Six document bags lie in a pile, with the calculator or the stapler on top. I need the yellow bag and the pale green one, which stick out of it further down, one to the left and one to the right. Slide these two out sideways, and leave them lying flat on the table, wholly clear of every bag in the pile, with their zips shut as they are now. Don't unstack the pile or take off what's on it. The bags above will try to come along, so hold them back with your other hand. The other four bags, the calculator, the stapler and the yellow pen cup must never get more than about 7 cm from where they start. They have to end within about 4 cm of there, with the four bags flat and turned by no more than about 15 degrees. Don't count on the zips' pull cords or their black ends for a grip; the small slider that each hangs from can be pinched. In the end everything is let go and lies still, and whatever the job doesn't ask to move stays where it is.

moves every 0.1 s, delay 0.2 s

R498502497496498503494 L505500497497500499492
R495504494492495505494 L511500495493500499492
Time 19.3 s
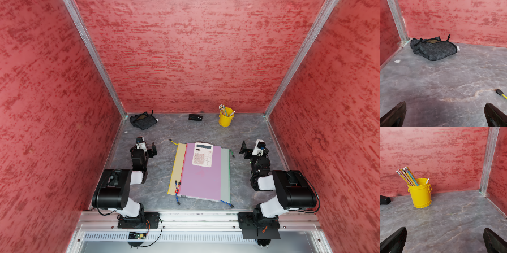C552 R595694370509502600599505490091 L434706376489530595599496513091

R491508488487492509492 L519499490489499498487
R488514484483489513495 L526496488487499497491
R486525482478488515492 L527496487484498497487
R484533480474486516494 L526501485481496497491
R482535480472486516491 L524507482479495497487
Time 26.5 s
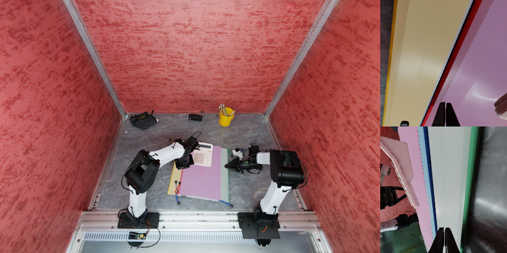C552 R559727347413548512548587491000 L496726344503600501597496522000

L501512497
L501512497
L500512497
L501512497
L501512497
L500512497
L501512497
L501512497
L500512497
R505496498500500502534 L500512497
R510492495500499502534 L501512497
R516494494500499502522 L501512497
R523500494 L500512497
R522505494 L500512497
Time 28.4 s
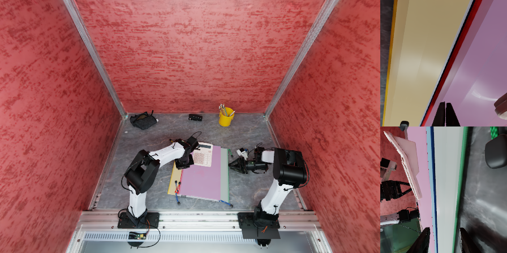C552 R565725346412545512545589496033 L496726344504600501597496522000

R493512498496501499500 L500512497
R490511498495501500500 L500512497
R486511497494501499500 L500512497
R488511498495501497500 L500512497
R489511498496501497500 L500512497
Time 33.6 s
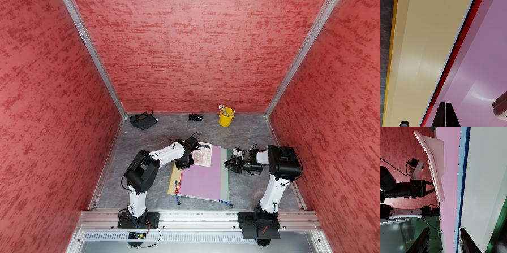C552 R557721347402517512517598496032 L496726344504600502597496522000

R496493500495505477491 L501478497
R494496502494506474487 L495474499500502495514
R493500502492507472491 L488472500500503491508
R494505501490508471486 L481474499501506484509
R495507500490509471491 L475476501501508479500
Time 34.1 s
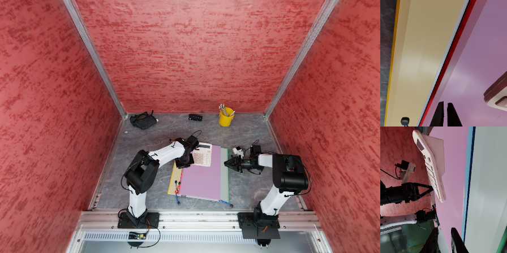C552 R555716346408535514534594491011 L496723344505600501597495522007

R496507500490510471500 L476481501502510475508
R497505502491511470500 L481484503503512473506
R498502505493511470500 L485488503505514472509
R499501506494511470500 L487489504506514471506
R501501505494511470500 L488491504507514470509
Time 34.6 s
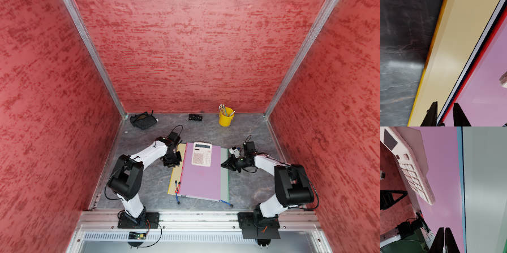C552 R550717344424564512560577478000 L483719344526596497594475521018

R501502504494512470500 L489493504508514470506
R502502504495512470500 L492497504508515470509
R502503503495512470500 L494501503508515470506
R504506503495512471500 L499508501507514471500
R506508503495511473500 L502509498506513473500
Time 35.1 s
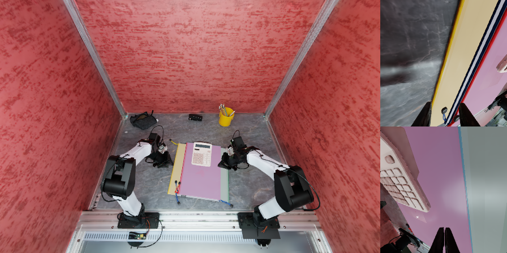C552 R546717344448585509580552469000 L474721346555584495583446513032

R509508502496510476500 L505506498507511476500
R510505503499508482500 L507498501508508482500
R509504503500507483500 L507496501507507483500
R507504504500507483500 L507496501506506483500
R504504505500506483500 L506499501505505483500
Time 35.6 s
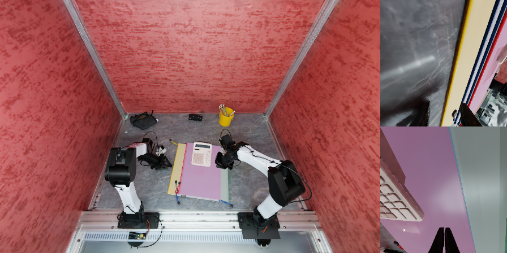C552 R545719343470595505587529460000 L472727346572568491569428504034

R504503505501506484500 L504500501504505484500
R507503504500506482500 L504503501504506485500
R508503504500506481500 L503506500504507485500
R508502505501505484500 L501506499504506490500
R509501504502504488500 L500506498504505496500
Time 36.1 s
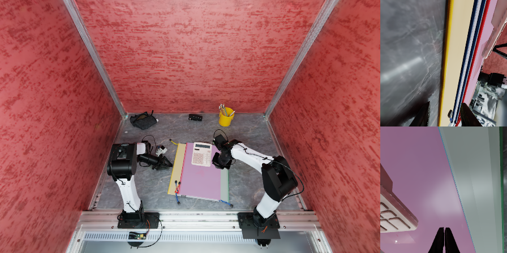C552 R544721343485599501589514456000 L474727346585552489552415501034

R509499503503503492500 L499506497504504501500
R507497505504502493500 L498507498503503502500
R505497505504502494500 L498507498503503502500
R505497506504502495500 L498507498502503503500
R504498505504501496500 L498507498502502502500
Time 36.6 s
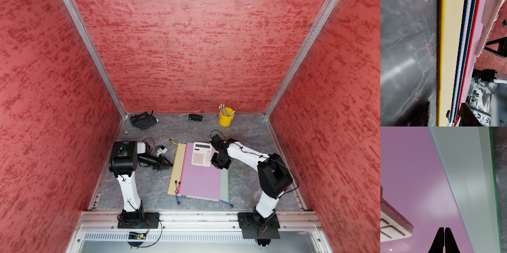C552 R545722343493600499588506454000 L475727347589545488545411498034

R503499504503501497500 L498506498
R501499502 L498506499
L498506498
L498506498
L498506498
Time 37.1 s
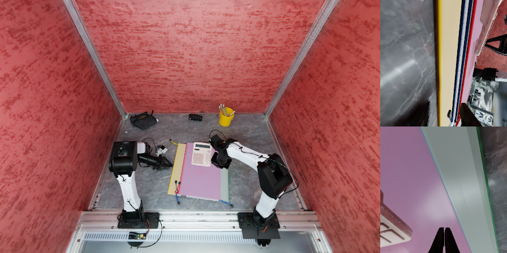C552 R546722344497600502588503453000 L475727346589545488544411496034

L499506498
L499506498
L499506498
L498506499
R497506501 L502506499
R496513502 L507506499499499502500
R496519501 L509506499
R498525499 L511506498
R501523496 L511506497500501504500
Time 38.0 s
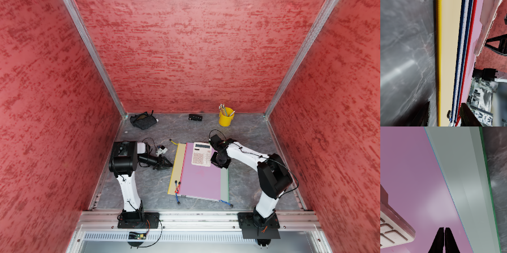C552 R545722345496600504588505453000 L475727347589544489544410497034

R502517496 L511506497500501505500
R502513495 L512506496500501505500
R502513495497500499500 L512506495500501505500
R502513495497500499500 L511506495499501505500
R502513494497500499500 L513506495499501505500
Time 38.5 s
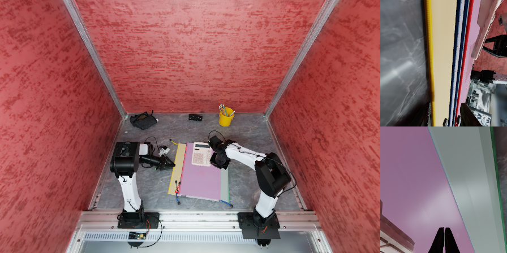C552 R545725346496600505588505453000 L479727347590543490542410497034

R501512494497500499500 L514507494499502504500
R501512494497500500500 L516506493499502504500
R501511494496500500500 L518506493499503503500
R500511494496500500500 L517506492499503503500
R500511494496499500500 L514506492499503503500
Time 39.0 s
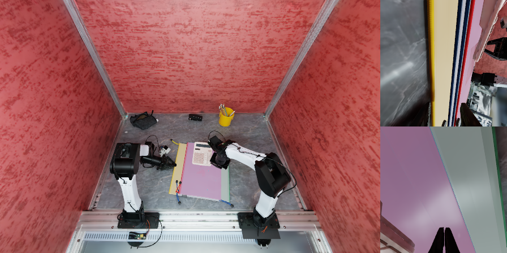C552 R545725346498600506588505453000 L481727347589544491544410498034

R499512494496499501500 L512507491499503503500
R499512493496499501500 L511506491499503502500
R498512493496500501500 L510506491499503502500
R498512493496500501500 L510507491499503502500
R498512493496499501500 L510507491499503502500
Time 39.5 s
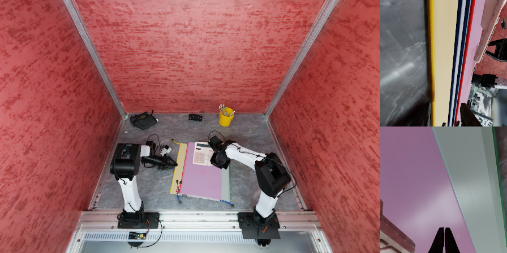C552 R546725346499600506588504453000 L482727347589545492545411498034

R498512493496499501500 L510506491499504502500
R498512493496499501500 L510506490499504503500
R498512493496499501500 L510506491499504503500
R498512493496499501500 L510507491499504503500
R498512493496499501500 L510507491499504503500
R498512493496499501500 L510506490499504503500
R498512493496499501500 L510506490499504503500
R498512493496499501500 L511503492499504503500
R498511493496499501500 L511499494499504503500
R498512493496499501500 L513496494499504501500
R498512493496499501500 L514493494498504498500
R498512493496499501500 L513493493498503498500
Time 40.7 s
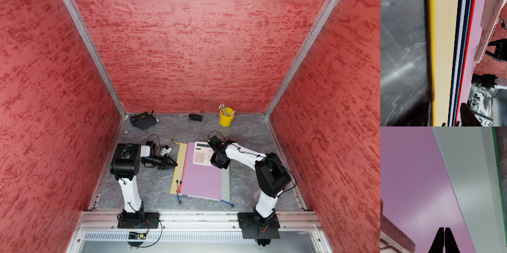C552 R546725346499600506588504453000 L482727348589545492545411498034

R498511493496499501500 L513494493499503498500
R498512493496499501500 L513494494499503498500
R498512493496499501500 L513494493499503498500
R498512493496499501500 L513494493499503498500
R498512493496499501500 L513494493499503498500
R498512493496499501500 L513494493499503498500
R498512493496499501500 L513494493499503498500
R498512493496499501500 L513494493499503498500
R498511493496499501500 L513494493499503498500
R498512493496499501500 L513494493499503498500
R498512493496499501500 L513494493499503498500
R498512493496499501500 L513494493499503498500
R498512493496499501500 L513494493499503498467
R498512493496499501500 L513494493499503498467
R498512493496499501500 L515489494499503495486
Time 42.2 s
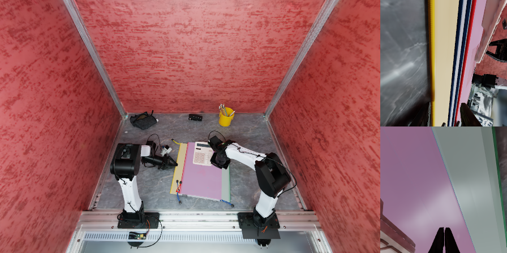C552 R546725346499600506588504453000 L482728348588547491547412497024

R497512493496499502500 L514485495498502492500
R497512493496499502500 L505486500498499493500
R497512493496499502500 L500487502498497494500
R497512493496499502500 L499489502498498495500
R497512493495499502500 L499492502499498497500
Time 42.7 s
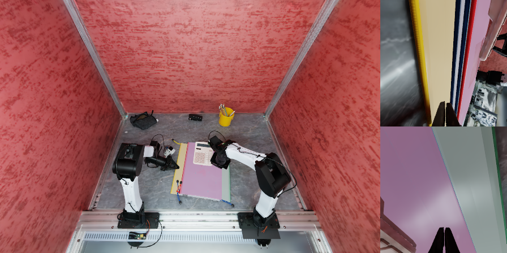C552 R546725346499600506588504452000 L486728345587547487547412495000

R497512493496499502500 L499494501
R497512493496499502500 L500496501
R497512493496500502500 L500497501
R497512493496499502500 L500498501
R498512493496499502500 L500498501
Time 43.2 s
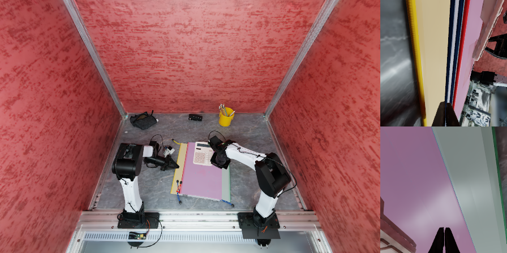C552 R546725346499600506588504452000 L486726345589544487544410498000

R497512493496499502500
R497512493495499501500
R497512493496500501500
R497512493496499502500
R498512493496499502500
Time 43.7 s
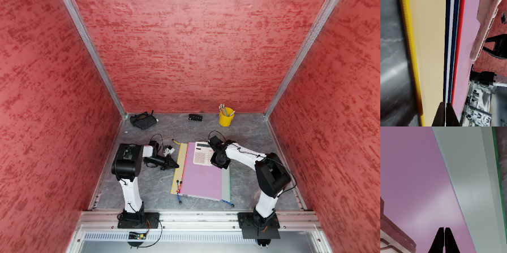C552 R546725346499600506588504452000 L486726346589544488544410497000

R497512493496499502500
R497506493496499501500 L497497502498497503514
R498500493495500501500 L495493505497493506506
R497493493496499502500 L493490511494487510505
R497486494496499502500 L492490518492483513500
R500487499496499501500 L492494524490481515505
R504489505497500501500 L493498526487479516500
R507493511 L494501528487478516500
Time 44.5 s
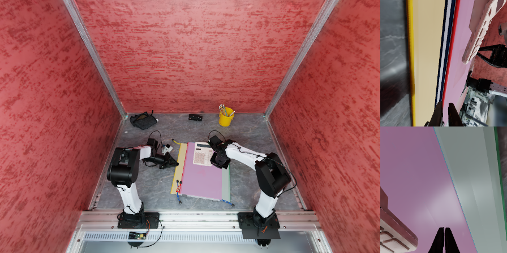C552 R545724346498600505588504453000 L485721348587550495550414507006

R510498513 L496499532488478517500
R512502514 L497497535490478517505
R510503513 L498496535491478517505
R507506511 L497498534491478517506
R505508511 L497499533490477518500
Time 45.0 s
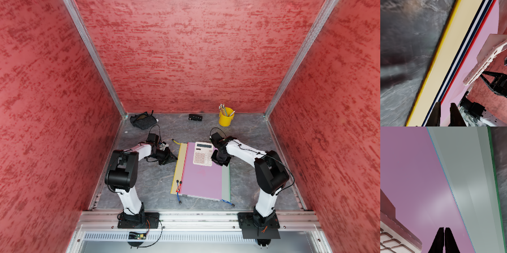C552 R548724349498600503587503451000 L483720356576565505559428535011

R504511510 L497500533489477518500
R504514508 L496503531488477518500
R503513508 L495510529487476518505
R503513507 L494515526485476519505
R503513507 L494517525485476519505
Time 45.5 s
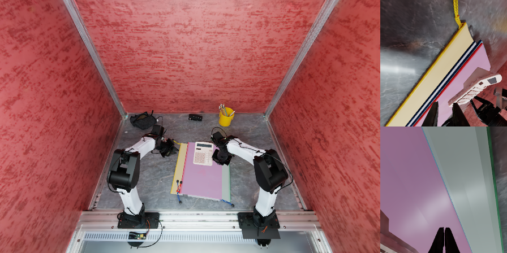C552 R549725350497600502588504452000 L484716368561578516560442556016

R503513507 L494515525485477519500
R503513507 L494515524486476519500
R503513507 L494517523485476519500
R503513507 L494519520485476520506
R503513507 L494520519485477520506
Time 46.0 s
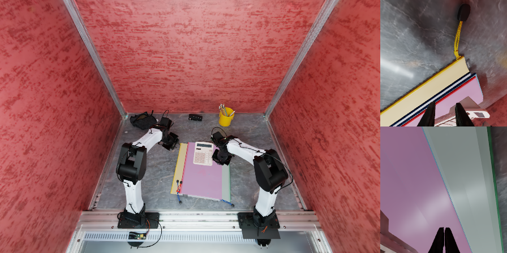C552 R549725351497600502588504453000 L484717379541590516551462578022

R503512507 L494521516485478520500
R503513507 L493522512486479518500
R503513507 L492521506487482517500
R503513507 L492522501488484516500
R503513507 L493521499489486515500
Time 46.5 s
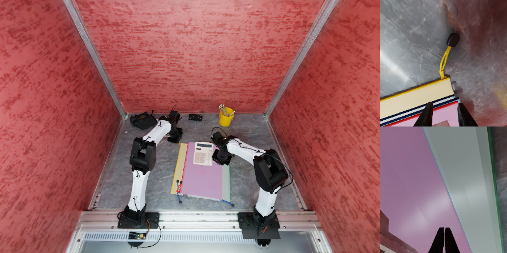C552 R549725351497600502588504453000 L486719389523596513534480592027

R503513507 L494521498489488514500
R503512507 L494520498490489514500
R503512507 L494521496490488514500
R504513507 L494522494489488515500
R503512507 L494520491490491513500
